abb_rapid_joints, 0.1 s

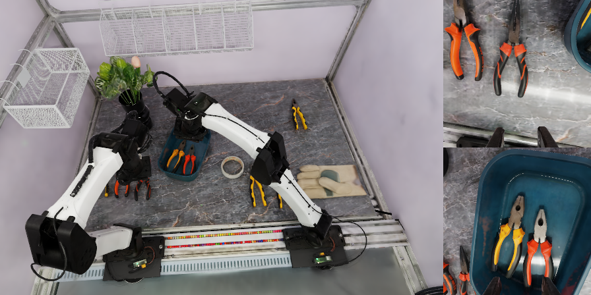R joints 51 140 145 -74 3 59, 352 115 143, 27 25 -93, -11 -95 -29, 33. L joints -15 69 60 -74 -7 -22, 201 272 140, 13 10 -99, 14 -99 -8, 25. Camera -178 8 898, 53 -2 -85, -6 -100 -1
T_ROB_R: MoveAbsJ [50.9,139.5,145.1,-74.5,3.1,58.6], vmax, fine, tool0;
T_ROB_R: g_MoveTo 32.6;
T_ROB_L: MoveAbsJ [-15.2,68.8,59.6,-74.3,-7.4,-22.3], vmax, fine, tool0;
T_ROB_L: g_MoveTo 25.2;

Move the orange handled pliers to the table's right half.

T_ROB_R: MoveAbsJ [49.4,143.5,142.2,-73.2,2.0,58.4], vmax, fine, tool0;
T_ROB_R: g_MoveTo 33.5;
T_ROB_L: g_MoveTo 24.1;
